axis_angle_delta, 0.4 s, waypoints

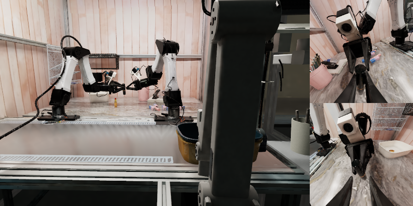R 320 -17 137, 0 96 -27, 100 0 2, 39. L 316 17 138, 1 -100 -1, -96 0 -29, 19. Camera -974 -237 278, 98 3 -19, 3 -100 0

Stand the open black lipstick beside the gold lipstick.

right position: -0.6 1.5 -2.8; rotation: -0.44 0.90 0.07 2.5; gripper: 3.8
left position: 0.1 0.0 0.2; rotation: -0.01 1.00 0.01 17.9; gripper: 0.0
